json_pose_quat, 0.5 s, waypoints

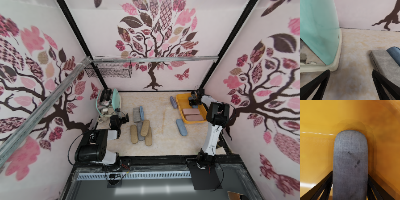R 529 -429 23, 42 -10 -90, 8 -99 14, 69. L 375 317 71, 90 1 -43, 3 -100 4, 94. Camera -57 60 801, 64 -1 -77, -2 -100 -1
{"right": {"position": [0.529, -0.429, 0.023], "rotation": [0.063, 0.973, 0.053, 0.214], "gripper": 0.069}, "left": {"position": [0.375, 0.317, 0.071], "rotation": [0.007, 0.846, 0.024, 0.532], "gripper": 0.094}}

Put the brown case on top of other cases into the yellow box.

{"right": {"position": [0.522, -0.422, 0.136], "rotation": [0.064, 0.974, 0.047, 0.212], "gripper": 0.068}}
